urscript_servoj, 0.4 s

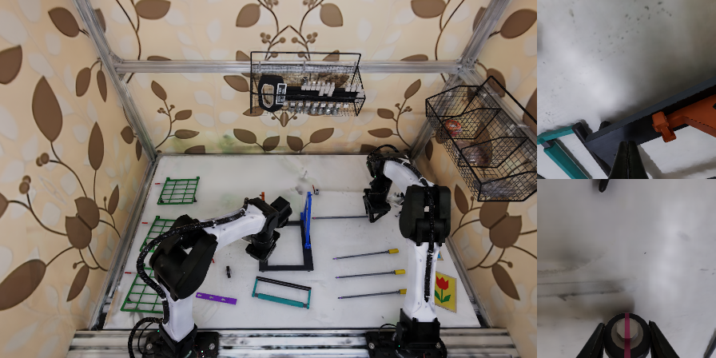R joints -1 136 112 -77 1 88, 410 -308 27, -19 0 -98, -98 -2 19, 37. L joints -42 107 74 -58 -1 -101, 250 83 53, -1 1 -100, 86 -52 -1, 1. Camera -130 63 898, 63 0 -77, 0 -100 0
servoj([-0.0119, 2.3667, 1.9568, -1.3477, 0.0132, 1.5370]) # right
rq_move(153) # right
servoj([-0.7391, 1.8739, 1.2978, -1.0168, -0.0111, -1.7592]) # left
rq_move(252) # left

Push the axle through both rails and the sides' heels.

rq_move(255) # right
servoj([-0.7385, 1.8839, 1.2615, -0.9567, -0.0109, -1.7664]) # left
rq_move(250) # left
